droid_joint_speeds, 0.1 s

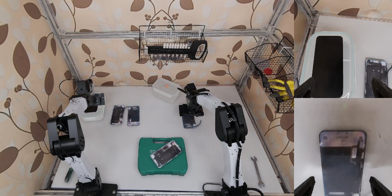R joints 18 126 98 -52 3 14, 444 -169 32, 19 2 -98, 6 -100 -1, 91. L joints 14 99 72 -23 3 2, 453 405 139, 65 11 -76, 17 -99 1, 90. Camera -176 18 893, 66 7 -75, 7 -100 -4

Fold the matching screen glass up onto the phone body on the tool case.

[0.01, -0.03, -0.03, 0.03, 0.01, 0.01, 0.00, 0.00, 0.00, 0.00, 0.00, 0.00, 0.00, 0.00]
